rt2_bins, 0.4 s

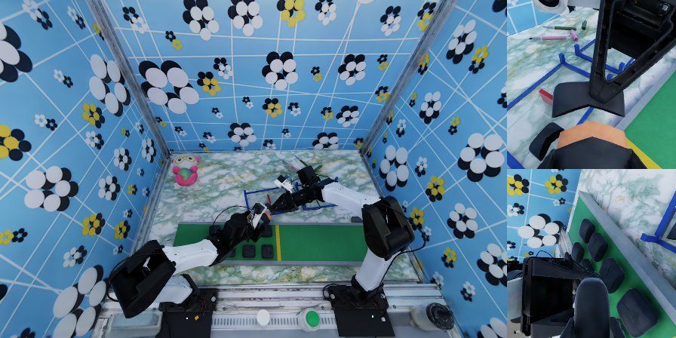R 292 -17 147, -17 89 -42, 33 -35 -88, 24. L 261 30 124, 64 -66 -40, -72 -70 0, 52. Camera -112 64 893, 63 0 -77, -1 -100 -1

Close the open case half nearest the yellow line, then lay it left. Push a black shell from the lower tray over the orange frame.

0 126 127 127 127 128 128 224 128 128 128 128 128 128 150
